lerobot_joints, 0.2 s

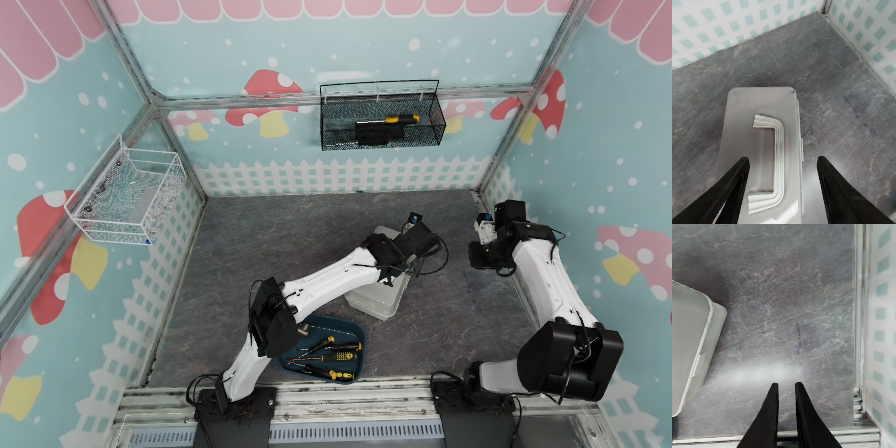R joints -11 81 72 -62 -3 -7, 306 -358 172, 32 -3 -95, -8 -100 0, 17. L joints -62 124 121 -53 -23 -25, 319 -142 201, 59 -28 -76, -46 -89 -4, 72. Camera -109 42 890, 62 -1 -79, -3 -100 -1
{"right_j1.pos": -10.7, "right_j2.pos": 80.7, "right_j3.pos": 71.5, "right_j4.pos": -61.8, "right_j5.pos": -2.5, "right_j6.pos": -6.9, "right_grip.pos": 18, "left_j1.pos": -61.7, "left_j2.pos": 123.7, "left_j3.pos": 121.5, "left_j4.pos": -52.7, "left_j5.pos": -22.5, "left_j6.pos": -24.9, "left_grip.pos": 77}

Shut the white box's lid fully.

{"right_j1.pos": -10.7, "right_j2.pos": 80.7, "right_j3.pos": 71.5, "right_j4.pos": -61.8, "right_j5.pos": -2.5, "right_j6.pos": -6.9, "right_grip.pos": 19, "left_j1.pos": -63.5, "left_j2.pos": 120.2, "left_j3.pos": 122.5, "left_j4.pos": -56.7, "left_j5.pos": -24.3, "left_j6.pos": -28.7, "left_grip.pos": 77}
